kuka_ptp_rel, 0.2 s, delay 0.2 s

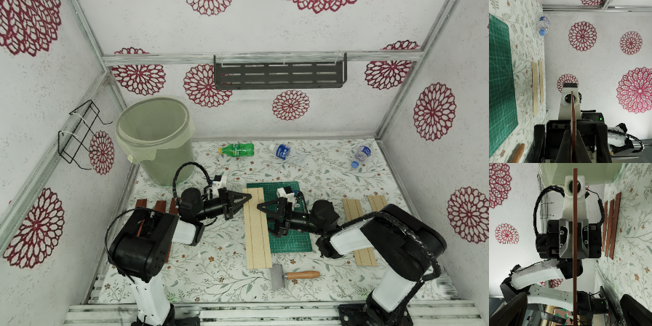R joints 32 101 27 73 -43 91, 270 2 173, 25 97 0, 0 0 -100, 93. L joints -19 108 38 71 56 -90, 336 40 173, 24 -97 1, -1 1 100, 2. Camera -104 68 878, 64 -3 -77, -7 -100 -2

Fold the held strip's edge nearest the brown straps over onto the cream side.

R: PTP_REL {A1 0.03, A2 0.00, A3 -0.05, A4 0.01, A5 0.02, A6 0.00}
R: GRIP(93.6)
L: PTP_REL {A1 0.05, A2 -0.04, A3 -0.01, A4 0.00, A5 0.03, A6 0.01}
L: GRIP(0.0)
